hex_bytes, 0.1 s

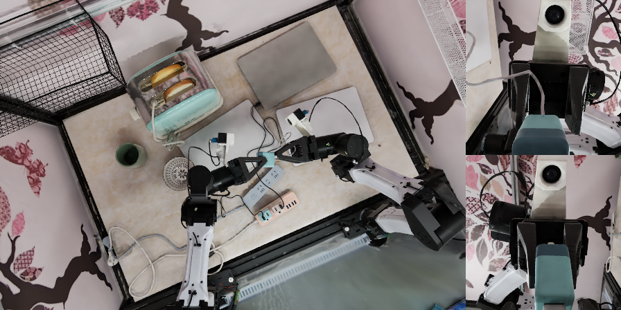R 126 724 52, -97 -11 -20, -11 99 -1, 42. L 76 724 32, 92 12 38, 11 -99 5, 26. Camera 959, 0 100 7, 100 0 0

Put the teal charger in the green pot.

8008008008008008008FA800800800800800800FFF
